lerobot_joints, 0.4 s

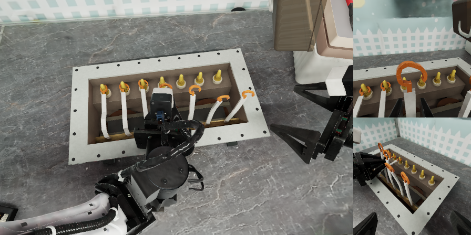R joints -4 50 30 -10 -48 -22, 268 -196 208, 62 70 -35, 74 -67 -1, 93. L joints -59 104 38 56 -50 -8, 327 22 151, 98 -12 -13, -13 -99 -1, 21. Camera 102 23 565, 42 -5 -91, -9 -100 1
{"right_j1.pos": -3.7, "right_j2.pos": 49.6, "right_j3.pos": 30.2, "right_j4.pos": -10.5, "right_j5.pos": -47.7, "right_j6.pos": -22.2, "right_grip.pos": 100, "left_j1.pos": -59.3, "left_j2.pos": 103.7, "left_j3.pos": 37.8, "left_j4.pos": 56.4, "left_j5.pos": -50.5, "left_j6.pos": -7.5, "left_grip.pos": 23}

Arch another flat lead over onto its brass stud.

{"right_j1.pos": -3.7, "right_j2.pos": 49.6, "right_j3.pos": 30.2, "right_j4.pos": -10.5, "right_j5.pos": -47.7, "right_j6.pos": -22.2, "right_grip.pos": 100, "left_j1.pos": -58.4, "left_j2.pos": 101.3, "left_j3.pos": 39.5, "left_j4.pos": 47.0, "left_j5.pos": -48.6, "left_j6.pos": -11.6, "left_grip.pos": 0}
